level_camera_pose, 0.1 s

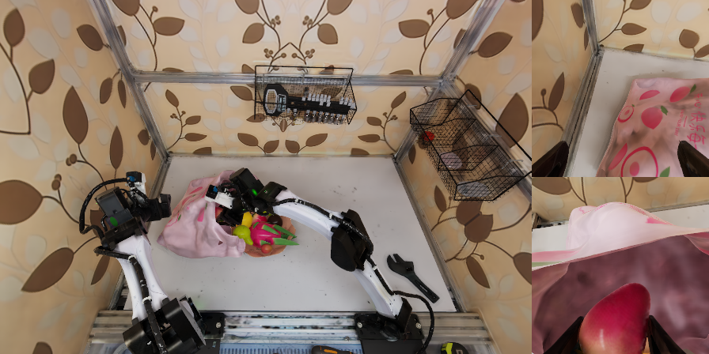R -151 759 451, -75 66 4, 11 8 99, 54. L -347 663 447, -4 55 84, 99 -7 10, 93. Camera 917, 1 77 63, 100 -1 0
R462690363425566504511508599054 L413666362496555584599493510093

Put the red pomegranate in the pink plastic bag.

R447689363415550515534530589049
